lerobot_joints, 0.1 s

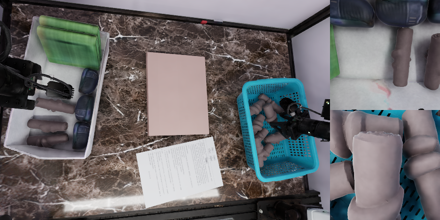R joints -4 96 58 -36 -15 -43, 345 -399 51, 29 23 -93, 61 -79 -1, 58. L joints 4 117 116 -83 6 102, 412 413 165, 8 -11 -99, -99 13 -10, 54. Camera 289 202 702, 13 -22 -97, -2 -98 22
{"right_j1.pos": -4.5, "right_j2.pos": 95.7, "right_j3.pos": 57.9, "right_j4.pos": -36.0, "right_j5.pos": -15.4, "right_j6.pos": -42.9, "right_grip.pos": 60, "left_j1.pos": 4.0, "left_j2.pos": 116.6, "left_j3.pos": 116.4, "left_j4.pos": -83.2, "left_j5.pos": 6.4, "left_j6.pos": 102.1, "left_grip.pos": 56}

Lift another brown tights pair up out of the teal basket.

{"right_j1.pos": -3.5, "right_j2.pos": 97.3, "right_j3.pos": 55.9, "right_j4.pos": -32.5, "right_j5.pos": -15.0, "right_j6.pos": -42.5, "right_grip.pos": 60, "left_j1.pos": 3.7, "left_j2.pos": 118.4, "left_j3.pos": 120.3, "left_j4.pos": -86.0, "left_j5.pos": 9.3, "left_j6.pos": 101.6, "left_grip.pos": 56}
